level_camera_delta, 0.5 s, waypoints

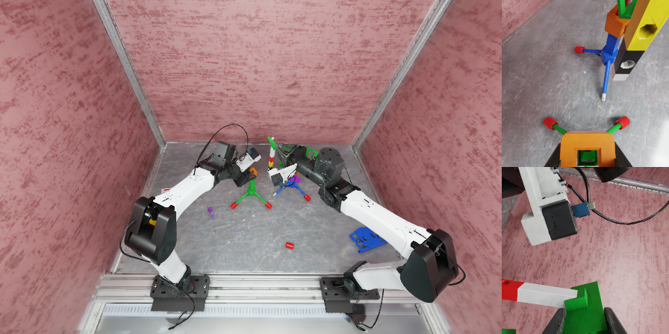R 112 503 491, -70 4 71, -15 -98 -10, 33. L 19 661 501, 66 63 40, 51 0 -86, 34. Camera 863, 2 78 63, 100 -3 0

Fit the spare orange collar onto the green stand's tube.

R500499500499500500488 L501503500500501501466
